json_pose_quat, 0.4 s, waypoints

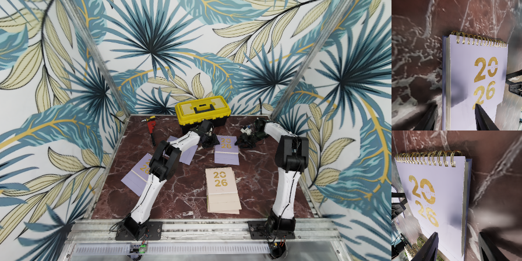R 450 -239 28, 3 62 -78, -7 -78 -62, 50. L 461 -87 28, 20 -62 -76, -4 -78 62, 47. Camera -35 58 797, 62 -2 -78, -1 -100 1
{"right": {"position": [0.450, -0.239, 0.028], "rotation": [0.329, -0.944, 0.039, 0.000], "gripper": 0.050}, "left": {"position": [0.461, -0.087, 0.028], "rotation": [0.330, 0.938, 0.017, 0.102], "gripper": 0.047}}

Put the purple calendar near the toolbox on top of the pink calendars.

{"right": {"position": [0.448, -0.228, 0.011], "rotation": [0.331, -0.942, 0.049, 0.014]}, "left": {"position": [0.451, -0.092, -0.004], "rotation": [0.305, 0.948, 0.031, 0.079]}}
